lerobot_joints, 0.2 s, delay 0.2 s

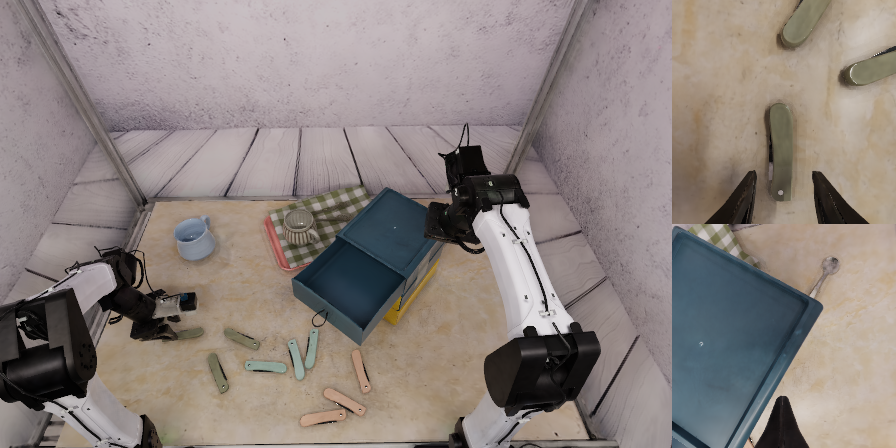R joints 5 93 104 -74 0 16, 375 -278 274, 44 2 -90, -18 -98 -11, 0. L joints 17 100 61 -56 20 99, 283 331 50, 3 -35 -94, -99 -14 2, 39. Camera -133 -57 890, 66 0 -75, -1 -100 -1
{"right_j1.pos": 5.3, "right_j2.pos": 93.5, "right_j3.pos": 103.9, "right_j4.pos": -73.9, "right_j5.pos": 0.3, "right_j6.pos": 15.8, "right_grip.pos": 0, "left_j1.pos": 16.6, "left_j2.pos": 100.0, "left_j3.pos": 61.4, "left_j4.pos": -55.8, "left_j5.pos": 20.3, "left_j6.pos": 99.4, "left_grip.pos": 41}

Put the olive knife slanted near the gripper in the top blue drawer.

{"right_j1.pos": 5.3, "right_j2.pos": 93.5, "right_j3.pos": 103.9, "right_j4.pos": -73.9, "right_j5.pos": 0.3, "right_j6.pos": 15.8, "right_grip.pos": 0, "left_j1.pos": 15.9, "left_j2.pos": 104.2, "left_j3.pos": 56.4, "left_j4.pos": -44.8, "left_j5.pos": 20.2, "left_j6.pos": 98.1, "left_grip.pos": 42}
